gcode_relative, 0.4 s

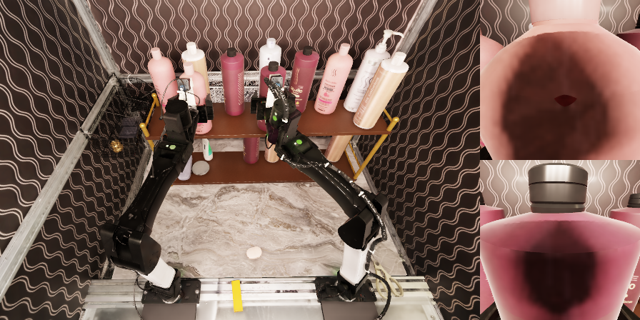R 498 -47 482, 100 2 9, 2 -100 1, 92. L 497 205 472, 100 -4 2, -4 -100 0, 91. Camera -122 51 907, 63 1 -78, -1 -100 -2

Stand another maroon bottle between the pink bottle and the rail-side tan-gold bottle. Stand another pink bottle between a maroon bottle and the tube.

T1 G91 G1 X0.1 Y-0.6 Z0.0 A0.0 B0.0 C0.0 S92.2
T2 G91 G1 X0.1 Y-0.2 Z-0.5 A0.0 B0.0 C0.0 S92.2
